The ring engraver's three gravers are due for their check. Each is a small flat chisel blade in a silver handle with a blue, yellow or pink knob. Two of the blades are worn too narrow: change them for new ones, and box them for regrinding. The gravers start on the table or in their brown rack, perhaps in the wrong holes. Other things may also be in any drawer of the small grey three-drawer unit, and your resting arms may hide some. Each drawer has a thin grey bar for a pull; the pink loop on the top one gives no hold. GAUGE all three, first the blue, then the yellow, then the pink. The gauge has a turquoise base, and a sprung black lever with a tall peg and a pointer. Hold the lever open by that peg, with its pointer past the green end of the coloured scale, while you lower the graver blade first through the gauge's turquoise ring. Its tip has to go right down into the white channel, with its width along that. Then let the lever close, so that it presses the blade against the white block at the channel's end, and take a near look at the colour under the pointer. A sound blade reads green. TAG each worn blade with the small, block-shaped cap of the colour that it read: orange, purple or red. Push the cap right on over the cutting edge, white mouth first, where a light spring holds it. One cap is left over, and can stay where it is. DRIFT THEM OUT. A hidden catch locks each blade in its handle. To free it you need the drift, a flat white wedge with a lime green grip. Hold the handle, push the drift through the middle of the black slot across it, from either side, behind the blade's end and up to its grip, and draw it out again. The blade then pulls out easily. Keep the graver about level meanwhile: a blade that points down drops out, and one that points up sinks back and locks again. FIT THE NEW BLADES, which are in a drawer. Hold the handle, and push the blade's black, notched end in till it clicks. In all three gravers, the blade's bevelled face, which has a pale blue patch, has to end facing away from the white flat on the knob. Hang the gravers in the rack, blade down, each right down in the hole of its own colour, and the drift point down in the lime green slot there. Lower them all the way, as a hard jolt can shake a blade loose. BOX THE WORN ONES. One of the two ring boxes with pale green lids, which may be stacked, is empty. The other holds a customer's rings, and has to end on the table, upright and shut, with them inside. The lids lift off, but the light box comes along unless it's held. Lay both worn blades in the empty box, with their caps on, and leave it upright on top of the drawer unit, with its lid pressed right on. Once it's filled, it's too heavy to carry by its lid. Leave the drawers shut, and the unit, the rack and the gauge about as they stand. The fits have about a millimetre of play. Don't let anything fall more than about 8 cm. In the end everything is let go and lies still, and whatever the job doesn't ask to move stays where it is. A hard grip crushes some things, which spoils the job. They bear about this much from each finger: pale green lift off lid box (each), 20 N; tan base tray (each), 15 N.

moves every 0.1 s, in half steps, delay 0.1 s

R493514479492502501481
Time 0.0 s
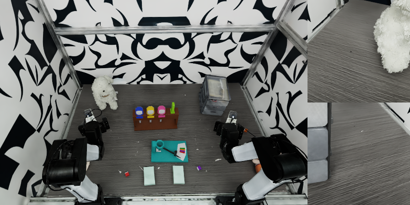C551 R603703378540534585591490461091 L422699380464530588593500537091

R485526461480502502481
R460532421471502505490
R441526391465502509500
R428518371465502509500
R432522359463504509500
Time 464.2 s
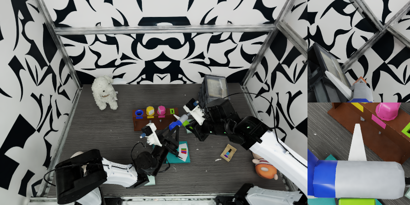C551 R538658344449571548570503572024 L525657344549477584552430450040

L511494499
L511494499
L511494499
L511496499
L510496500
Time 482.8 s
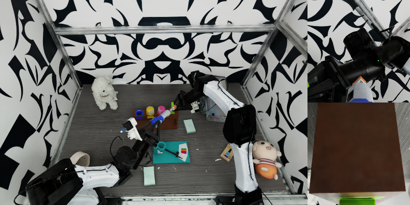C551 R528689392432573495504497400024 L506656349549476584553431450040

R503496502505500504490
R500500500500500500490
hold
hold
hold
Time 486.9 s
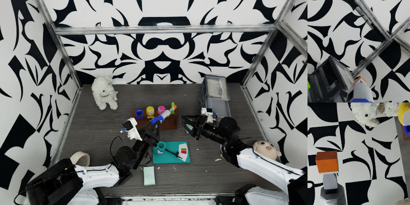C551 R534662356416509554501599487036 L506656349549476584553431450040

R507460488526502505500
R509462489524502506500
R509466489522502504500
R509468489522504504500
R509468489520504503500
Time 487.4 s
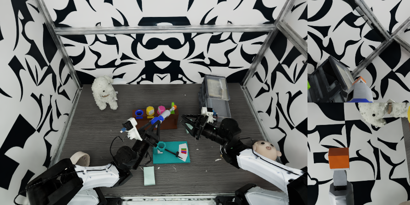C551 R534660355416505554500600491036 L506656349549476584553431450040

R506472492518502504500
R505478496513502503500
R503492500506500502500
hold
hold
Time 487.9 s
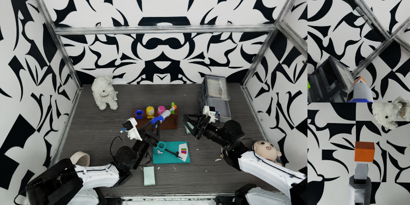C551 R535656354417499555498600500036 L506656349549476584553431450040

hold
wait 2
R490502510497502500500
R481498521499504502500
R465498539499506502500
R449490549500508503500
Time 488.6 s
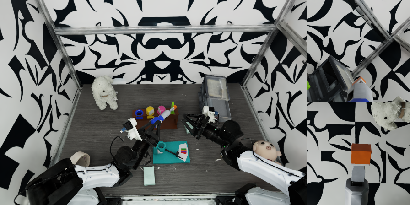C551 R533658355417500556499600498036 L506656349549476584553431450040

R448478544505506504500
R456472534506504505500
R473474525505504504500
R481476521505504504500
R489480514
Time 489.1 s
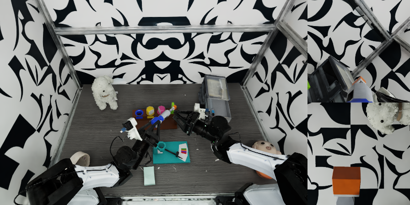C551 R525659360418501557499600497036 L506656349549476584553431450040

R491482511
R493484509
R493484509
R487484513
R483486515502498501500
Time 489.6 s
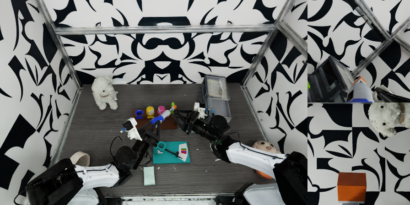C551 R525658361418500558499600498036 L506656349549476584553431450040

R482490514
R483494512
R483498509
R481498511500496500500
R488498509
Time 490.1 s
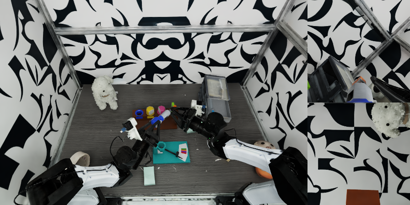C551 R522657364418500557498600498036 L506656349549476584553431450040

R492494507
R494494501
R496494499
R496494499
R496496499
R496496499
hold
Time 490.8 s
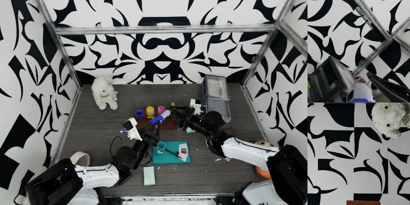C551 R521657365418500557498600498036 L506656349549476584553431450040

hold
hold
R498500499500500500486
R498500499500500500486
R500500500500500500493
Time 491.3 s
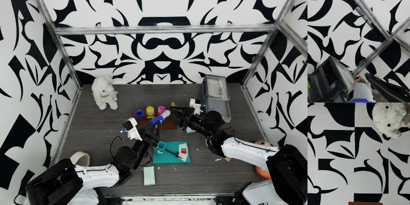C551 R521657365417499556498600498027 L506656349549476584553431450040

hold
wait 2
R502500501500500500493
R502500501500500500493
R502500501500500500491
R502500501500500500495
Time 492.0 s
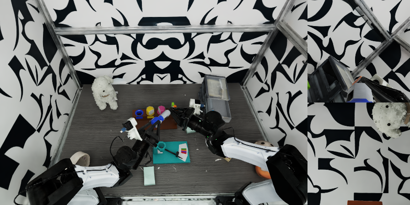C551 R520657365417499556498600498016 L506656349549476584553431450040

R502498501500500500485
R500498500500500500487
R500498500500500500488
R500498500500500500488
R500498500500500500488
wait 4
R505500504
R508500506500502500490
R509500507500504500490
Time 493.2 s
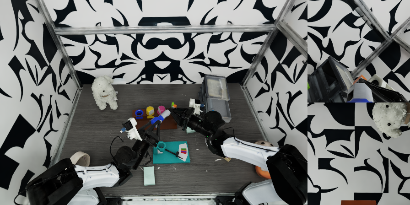C551 R520656365417499556498600498012 L506656349549476584552431450040

R513500510 L501500498
R516500512500506500490
R517500514500506500490
R516500512500506500490
R514500511500506500490
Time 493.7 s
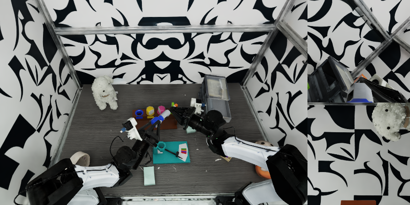C551 R522657366418500557498600498012 L506656349549476584552431450040

R516500512500506500490
R516500512500506500490
R517500514500506500490
R516500512500506500490
R516500512500506500490
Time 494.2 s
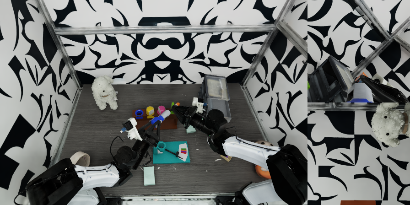C551 R524657368420500559498600498012 L506656349549476584553431450040

R514500511500506500490
R511500509
R509500507
R506500505
R506502505
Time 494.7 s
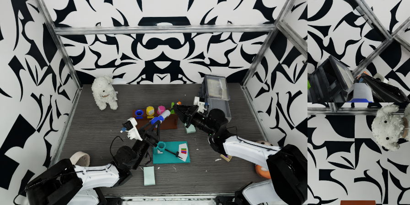C551 R525656369421500561498600498012 L506656349549476584553431450040

R506502505
R506502505
R506502502
R504502501
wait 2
R505510504497502498490
R509518507494502495490
R536548503483510479490
R560574498473518466490
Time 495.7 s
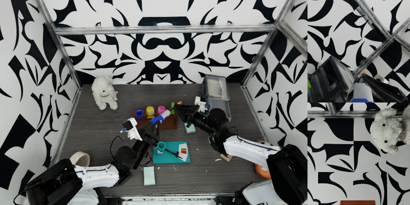C551 R527658370422502562499600497012 L506656349548476584553431450040

R594598467461526447490
R619620441450532431490
R634636422441532419490
R639648413433530413490
R640650411428522414490
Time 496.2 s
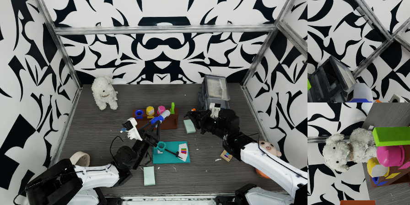C551 R544667364438535571526594477012 L506656349548476584553431450040

R638632410429516415490
R638614410429508419490
R635604405427502421490
R634600406422494427490
R632602405419490432490
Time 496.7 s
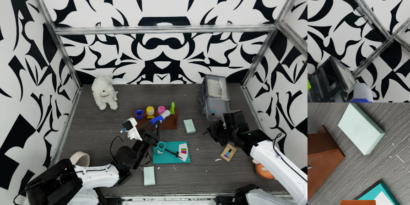C551 R568685353473580553558557443012 L506656349548476584553431450040

R622594412420486443490
R609582418426484452490
R582558434440486466490
R561542448456488476490
R536524460469492484490
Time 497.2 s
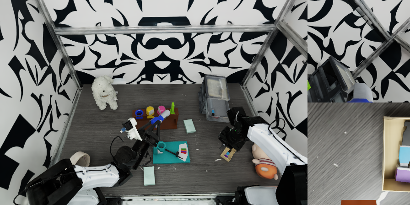C551 R588700344498599514571512431012 L506656349548476584553431450040

R523514470477494490490
R515508474483498492490
R511504476486498495490
R508504476486500495490
R507504475486500495490
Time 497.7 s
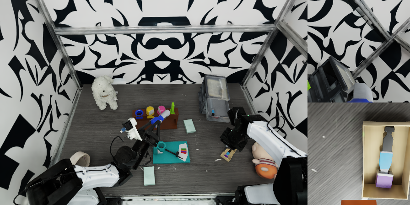C551 R591702343501600509574505433012 L506656349548476584553431450040

R508504476488500496490
R506504479490500497490
R504504485492500497490
R503504490
R501502496
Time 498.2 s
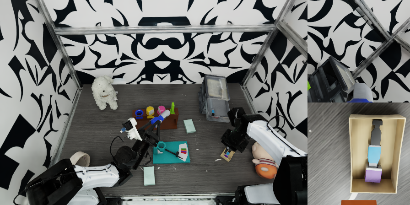C551 R592702341503600504574501432012 L506656349548476584553431450040

hold
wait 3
R507508511502500501490
R512516520504496501490
R528532532506496502490
R542546540507496501490
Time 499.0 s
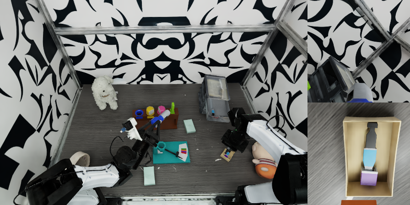C551 R594704341504600503574499432012 L506656349548476584553431450040

R537554531504498501490
R525558517502498501490
R509544505
R504532498500498503490
R500518497
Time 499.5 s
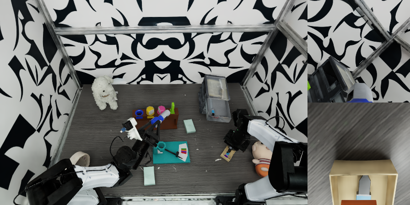C551 R600712345504600503573499432012 L506656349548476584553431450040

R500514497
R498512496
R496512495
R496514495
R498516496
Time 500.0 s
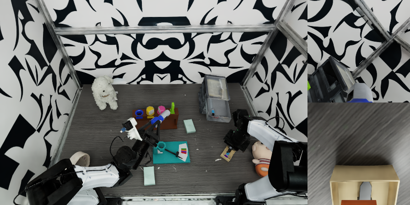C551 R600712346504600504573500432012 L506656349548476584553431450040

R497520498
R497520500
R494518498
R491518495
R489514491
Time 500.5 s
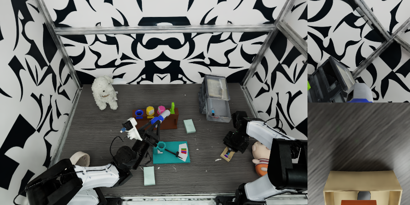C551 R600716345504600503573499432012 L506656349548476584553431450040

R486508492
R488504493
R485500493
R485498496503498502490
R487496500
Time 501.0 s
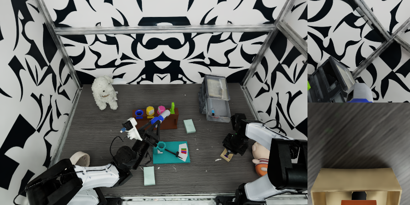C551 R599718343504600502574498433012 L506656349548476584553431450040

R490498503
R489502504506500502490
R490506503
R492510501
R492508501
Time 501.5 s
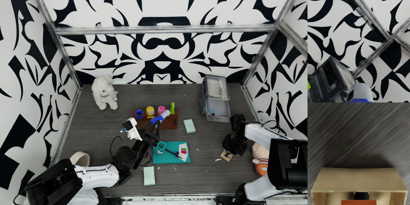C551 R599719343504600502574499433012 L506656349548476584553431450040

R492506501
R491506498
R491506498
R491506498
R491506498
R491506498
R491506498
R491506498
R491506498
R492504497500502503490
R491502495
R492500497
R492498497
R491498498502502501514
R492496501
R493498499502502501508
R493498499
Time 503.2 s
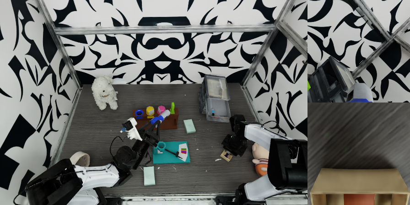C551 R599719343504600503574499433024 L506656349548476584553431450040

R492496497
R494494495500502503500
R495484491499502502500
R494476488496502502500
R494456485
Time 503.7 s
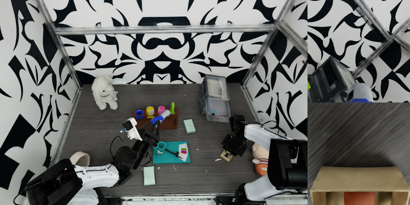C551 R599719342504600502574498433022 L506656349548476584553431450040

R494438488496502502500
R489418489
R481408482
R476424479502500501500
R476442479502500501500
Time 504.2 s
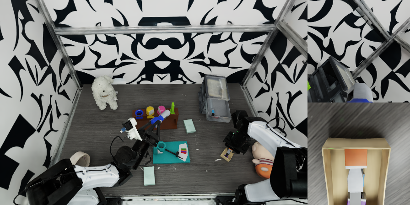C551 R597708341504600502574498433022 L506656349548476584553431450040

R482466484
R489476491
R494482498
R496482502
R496482505
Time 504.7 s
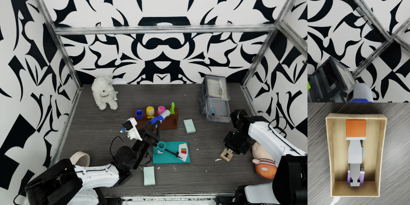C551 R595704338504600500575497434022 L506656349548476584553431450040

R496482505
R495486506
R496492502
R497496500
hold
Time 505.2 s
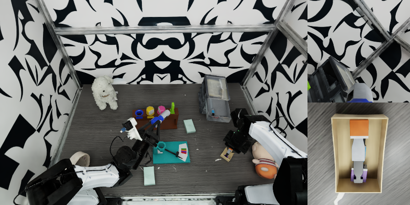C551 R595702338504600502574499433022 L506656349548476584553431450040

hold
hold
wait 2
R499492512500494500506
R497482520497488500506
R493458555497478500500
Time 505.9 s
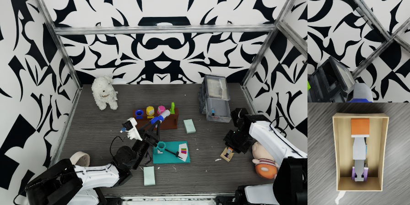C551 R594701339503600503574499433025 L506656349548476584553431450040

R489444580494470501500
R484434602494464498500
R483430606494460498500
R483436613497454498500
R482442621500450497500
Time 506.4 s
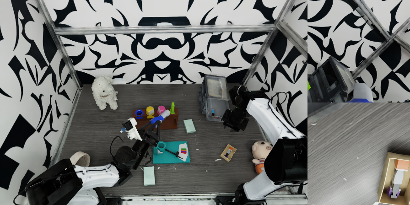C551 R591685361502600509584503446027 L506656349548476584553431450040

R481474606499440494500
R476502590499432494500
R480530555495438494500
R482540539495448494500
R489536524495464496500
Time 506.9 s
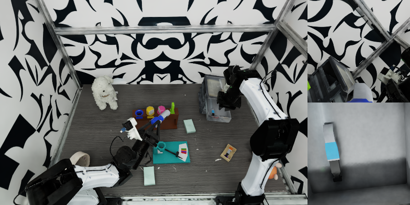C551 R588679382501599514597502476027 L506656349548476584553431450040

R492528517497476498500
R496522515498486499500
R497520513498490499500
R497520513498492499500
R497520513498494499500
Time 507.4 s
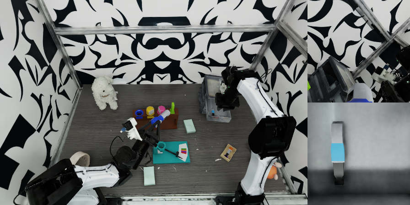C551 R587680382501599512599501486027 L506656349548476584553431450040

R499520514
R499518512
R498510509
R499502504
hold
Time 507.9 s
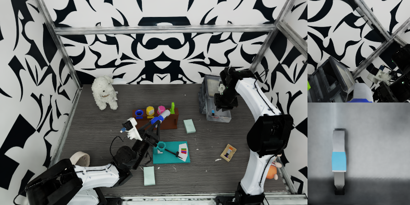C551 R586683384501599512599500488027 L506656349548476584553431450040

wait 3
R495506516504502501500
R490512535507504501500
R481530554512506501500
R477544563514506501500
R485552539509506502500
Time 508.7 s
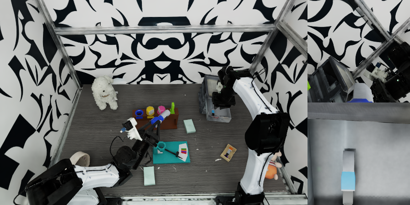C551 R584685389500599515599501489027 L506656349548476584553431450040

R495552514504506501500
R504546498497506500500
R505532496497506500500
R504514501500506500500
R504512498498506499500
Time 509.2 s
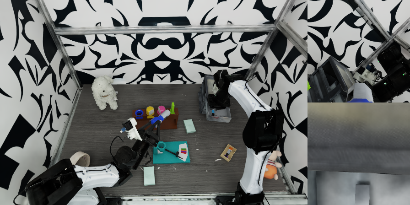C551 R582692392500598518599502489027 L506656349548476584553431450040

R505514494497506500500
R506514492496506499500
R506518492496506499500
R505522494494506498500
R506524495494504498500
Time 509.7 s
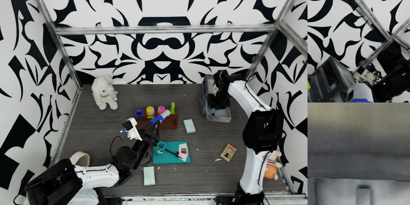C551 R582693392500598518599502488027 L506656349548476584553431450040

R505524496494504498500
R505524496494502498500
R505526496494502498500
R505520496494502498500
R506516495
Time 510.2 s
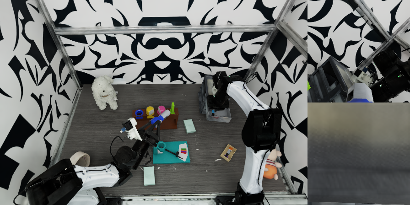C551 R582696393500599516599502487027 L506656349548476584553431450040

R506510495
R506506495
R505506496
R506506495
R505506496
R505506496
R504506495
R502504497
R501502496
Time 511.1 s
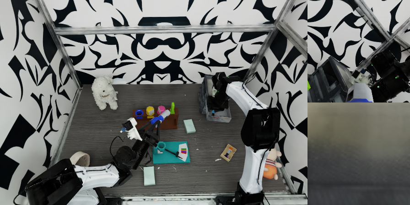C551 R583697392501599515599501487027 L506656349548476584553431450040

R501502496
R501502496
R501502496
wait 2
R501502498500500500495
R501502498500500500495
hold
R498502496
R498502496
